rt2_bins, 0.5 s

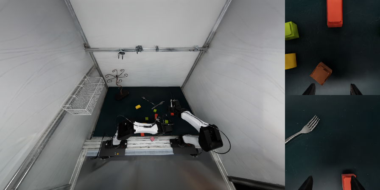R 324 -261 100, 62 -3 -78, -8 -100 -3, 54. L 128 -77 68, 46 -5 -89, -19 -98 -4, 52. Camera -133 65 886, 64 -1 -77, -2 -100 0

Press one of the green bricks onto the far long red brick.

0 89 145 117 135 184 110 107 110 131 125 126 111 127 109
